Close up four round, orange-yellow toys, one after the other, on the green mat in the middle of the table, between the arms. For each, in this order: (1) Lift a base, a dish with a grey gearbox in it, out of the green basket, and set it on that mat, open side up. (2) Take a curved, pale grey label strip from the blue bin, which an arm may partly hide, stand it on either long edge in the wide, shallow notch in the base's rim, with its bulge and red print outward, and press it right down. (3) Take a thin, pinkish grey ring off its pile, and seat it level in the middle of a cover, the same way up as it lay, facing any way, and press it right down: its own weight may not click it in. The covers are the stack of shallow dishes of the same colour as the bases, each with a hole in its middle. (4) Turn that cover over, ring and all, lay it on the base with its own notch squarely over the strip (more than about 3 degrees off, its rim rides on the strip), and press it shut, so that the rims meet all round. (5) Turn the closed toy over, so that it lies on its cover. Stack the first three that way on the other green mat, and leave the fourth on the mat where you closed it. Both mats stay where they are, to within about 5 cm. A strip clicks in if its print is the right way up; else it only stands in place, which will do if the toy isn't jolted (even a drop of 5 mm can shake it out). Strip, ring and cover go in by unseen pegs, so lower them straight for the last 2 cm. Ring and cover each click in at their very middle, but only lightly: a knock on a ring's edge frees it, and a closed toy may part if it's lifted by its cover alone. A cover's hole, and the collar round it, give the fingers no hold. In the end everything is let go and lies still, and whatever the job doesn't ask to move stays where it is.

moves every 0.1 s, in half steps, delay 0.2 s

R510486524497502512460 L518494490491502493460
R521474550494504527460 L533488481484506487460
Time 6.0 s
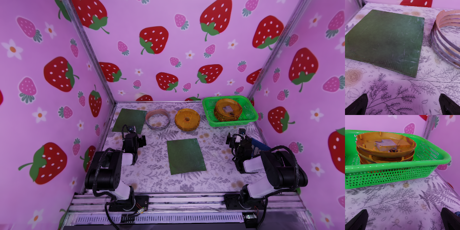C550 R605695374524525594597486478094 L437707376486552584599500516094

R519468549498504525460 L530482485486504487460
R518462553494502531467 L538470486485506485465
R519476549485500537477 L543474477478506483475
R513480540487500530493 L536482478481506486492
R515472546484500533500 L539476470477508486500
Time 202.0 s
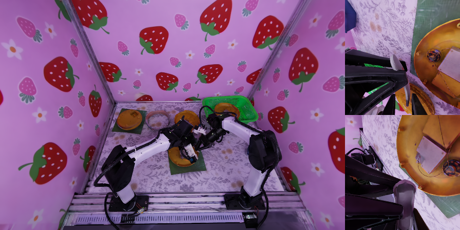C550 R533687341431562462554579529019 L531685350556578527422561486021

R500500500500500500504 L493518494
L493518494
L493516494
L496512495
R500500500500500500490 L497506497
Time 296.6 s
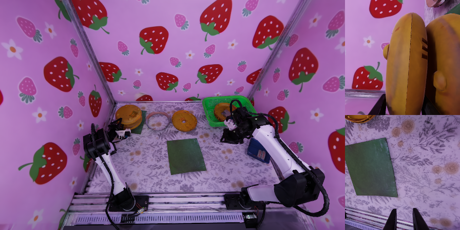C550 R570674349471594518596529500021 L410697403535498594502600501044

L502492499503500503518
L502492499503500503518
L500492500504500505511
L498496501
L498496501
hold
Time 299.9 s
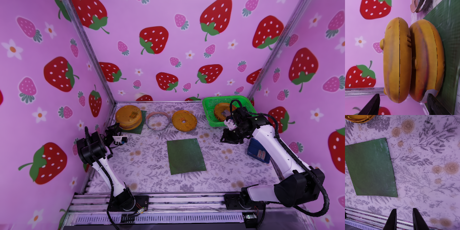C550 R570674349471594518596529500020 L407700392536509593499600491062

L499494503
hold
hold
hold
hold
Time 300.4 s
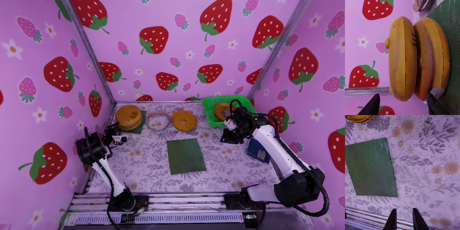C550 R570674349471594518596529500020 L407698392536508593498600493062

hold
hold
R517502525497506499500 L498496496496500502500
R532506549496512500500 L496490491494500501500
R546508572496516500500 L494486485492500501500
R535504557498510501500 L494490487493500503500
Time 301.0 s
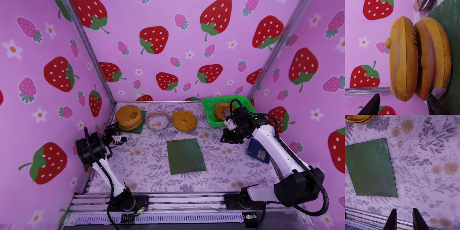C550 R571674350472594518596529498020 L406698392536508593497600493062

R533500556501508502500 L500498485488498498460
R534498559503506503500 L508504483484498494460
R542502573503508503500 L511502480483496490477
R533504557502506504500 L508504483485496491500
R532504558503504503500 L513506484481494486500
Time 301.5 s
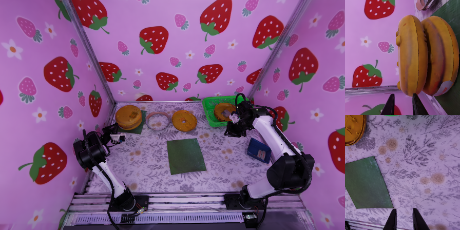C550 R580676362475595518595528486020 L406693391536510593496599491022

R532502565506502504500 L517510484476490480500
R540502577506502504500 L524508481474488474500
R532504560504502505500 L520508487477490477500
R532508560506500504500 L526512489476490475500
R533506562508498503500 L529516486473488472500
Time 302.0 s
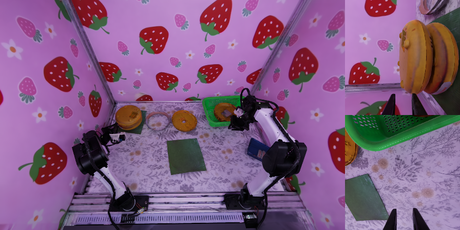C550 R589678374476595520594528480020 L407689388533514593503599484021

R540506577511498504500 L535516481471486469500
R531508563508498503500 L529512486476488474500
R532510560510498502500 L527514486476486474500
R534510564510498502500 L528520484472484471500
R542510578514498503500 L534518479469484470500
